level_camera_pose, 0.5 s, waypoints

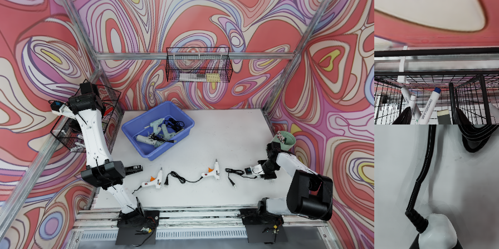R 420 860 330, 0 100 3, -8 -3 100, 24. L -479 519 413, -77 64 4, 4 -1 100, 47. Camera 886, 0 77 63, 100 0 0
R605715332500600503492497600024 L380630353423564504504499600047

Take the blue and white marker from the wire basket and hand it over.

R605718331500600500492501600052 L380629351421562499501502600046
